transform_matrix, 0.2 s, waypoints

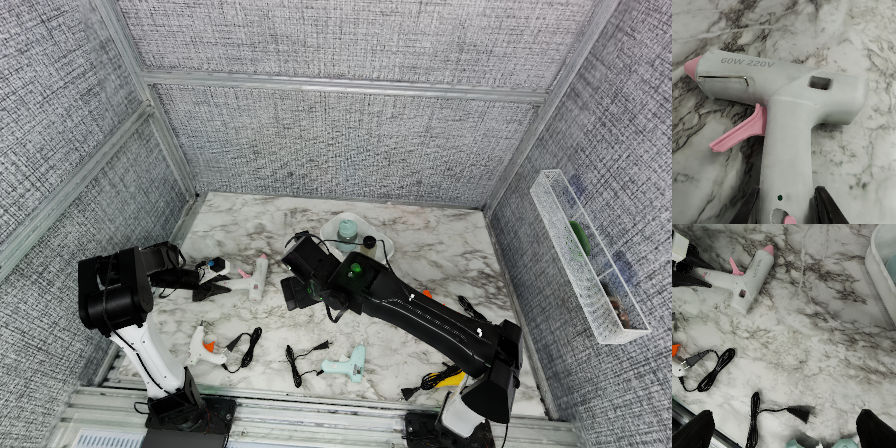R 235 42 251, 45 34 -82, 48 -87 -10, 85. L 336 314 42, 27 -72 -64, -95 -29 -8, 33. Camera -111 -30 879, 65 2 -76, 6 -100 2
right matrix: 0.756 0.476 0.449 0.235 0.346 -0.873 0.343 0.042 0.556 -0.104 -0.825 0.251; gripper: 0.085
left matrix: 0.129 -0.954 0.270 0.336 -0.632 -0.289 -0.719 0.314 0.764 -0.078 -0.641 0.042; gripper: 0.033

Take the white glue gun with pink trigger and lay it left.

right gripper: 0.086
left matrix: 0.189 -0.965 0.182 0.314 -0.664 -0.262 -0.700 0.312 0.723 0.011 -0.690 0.023; gripper: 0.000
